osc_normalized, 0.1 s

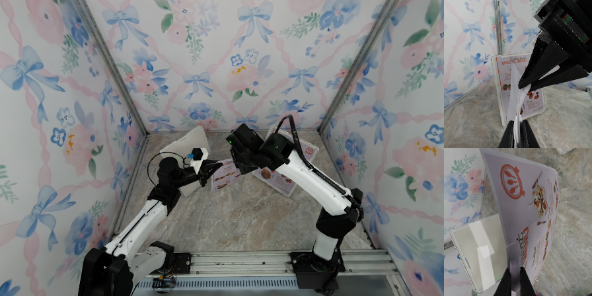R 297 13 322, 56 25 -79, -72 -33 -61, 8. L 280 85 308, 42 -91 -2, -91 -42 2, 8. Camera -116 64 885, 64 1 -77, -1 -100 -2

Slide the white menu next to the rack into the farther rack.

[0.012, -0.006, 0.011, 0.005, -0.015, -0.006, 0.39, -0.001, 0.000, 0.003, -0.004, -0.007, -0.002, 1.00]
